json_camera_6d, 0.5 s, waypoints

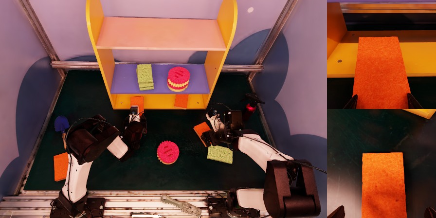R 225 117 894, -26 7 96, 90 -33 27, 95. L -133 33 952, -1 -65 76, 100 2 3, 55. Camera 857, 3 -57 -82
{"right": {"position": [0.225, 0.117, 0.894], "rotation": [-0.340, -0.940, -0.024, 0.904, -0.334, 0.268], "gripper": 0.095}, "left": {"position": [-0.133, 0.033, 0.952], "rotation": [0.032, -0.758, -0.651, 0.999, 0.015, 0.031], "gripper": 0.055}}

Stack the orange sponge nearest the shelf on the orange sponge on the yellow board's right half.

{"right": {"position": [0.216, 0.111, 0.932], "rotation": [-0.345, -0.936, -0.065, 0.900, -0.350, 0.259], "gripper": 0.096}, "left": {"position": [-0.136, -0.012, 0.989], "rotation": [0.064, -0.800, -0.596, 0.997, 0.081, -0.001], "gripper": 0.043}}
